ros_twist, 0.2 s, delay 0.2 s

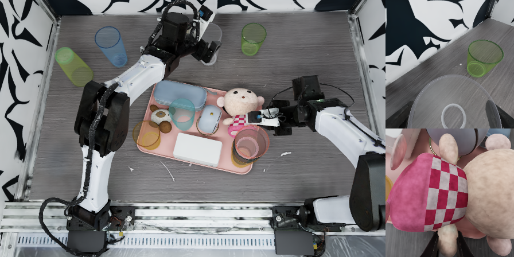R 289 -183 63, 19 55 -81, 97 5 25, 18. L 559 -23 124, 62 -62 -48, -71 -70 -2, 89. Camera 2 1 873, 31 3 -95, 0 -100 -3

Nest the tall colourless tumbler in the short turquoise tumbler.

right_twist: {linear: {x: 0.002, y: 0.001, z: -0.002}, angular: {x: 0.00, y: 0.00, z: 0.00}}
right_gripper: {position: 0.012}
left_twist: {linear: {x: 0.001, y: -0.002, z: 0.001}, angular: {x: 0.02, y: -0.01, z: 0.01}}
left_gripper: {position: 0.090}
